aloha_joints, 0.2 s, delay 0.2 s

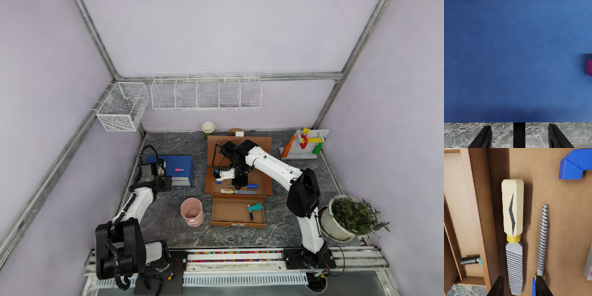R joints 43 120 111 -82 -5 -43, 284 -21 123, -7 6 -100, 99 -8 -8, 28. L joints 9 75 40 -20 5 8, 326 336 86, 58 -1 -82, -1 -100 0, 50. Camera -115 52 888, 63 0 -77, -1 -100 -1
[0.158, 1.304, 0.702, -0.353, 0.084, 0.142, 0.54, 0.745, 2.097, 1.931, -1.424, -0.087, -0.759, 0.30]

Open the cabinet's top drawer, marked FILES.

[0.158, 1.304, 0.702, -0.354, 0.084, 0.142, 0.54, 0.753, 2.106, 1.954, -1.486, -0.064, -0.770, 0.29]
